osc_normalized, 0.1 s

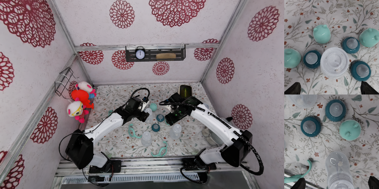R 236 -145 191, 21 12 -97, 51 -86 0, 83. L 308 44 174, 50 -49 -72, -70 -72 0, 81. Camera -138 54 895, 64 0 -76, -3 -100 -2

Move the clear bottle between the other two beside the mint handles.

[-0.046, -0.046, -0.006, -0.006, -0.009, -0.003, -0.75, 0.030, -0.034, -0.044, -0.009, -0.019, 0.003, -0.73]
